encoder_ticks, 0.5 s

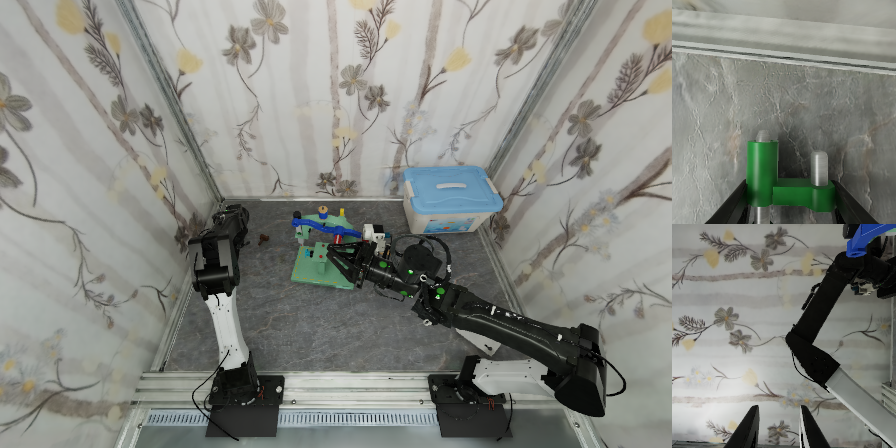R joints 57 71 57 17 -10 92, 211 64 382, 40 91 6, -1 7 -100, 27. L joints 11 131 100 -59 -30 -86, 410 470 30, -9 51 -86, 99 12 -3, 51. Camera -126 60 897, 63 0 -78, 0 -100 0
2693,2858,2699,2243,1932,3097,27,2169,3538,3187,1379,1702,1072,51

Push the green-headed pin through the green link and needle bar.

2866,2851,2629,2166,2256,3126,26,2133,3288,2954,1503,1826,1156,38
